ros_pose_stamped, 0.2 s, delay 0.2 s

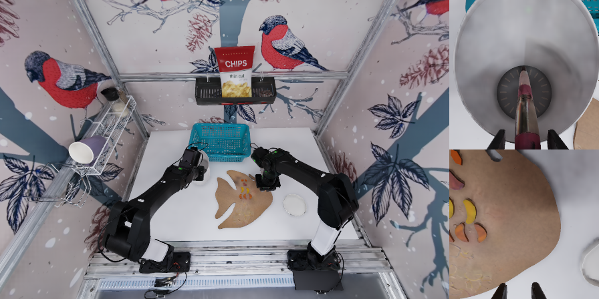R 280 -133 100, -1 0 -100, 1 -100 0, 19. L 363 196 135, 58 -5 -81, -8 -100 1, 35. Camera -118 60 891, 63 -1 -77, -1 -100 0
right_pose: {position: {x: 0.2802, y: -0.1328, z: 0.0997}, orientation: {x: 1.000, y: 0.006, z: -0.007, w: 0.002}}
right_gripper: {position: 0.0195}
left_pose: {position: {x: 0.3626, y: 0.1956, z: 0.1346}, orientation: {x: 0.951, y: -0.038, z: 0.306, w: 0.015}}
left_gripper: {position: 0.0351}

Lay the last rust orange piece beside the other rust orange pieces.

right_pose: {position: {x: 0.2801, y: -0.1329, z: 0.0998}, orientation: {x: 1.000, y: 0.006, z: -0.008, w: 0.003}}
right_gripper: {position: 0.0190}
left_pose: {position: {x: 0.3461, y: 0.1981, z: 0.1534}, orientation: {x: 0.953, y: -0.039, z: 0.299, w: 0.013}}
left_gripper: {position: 0.0352}
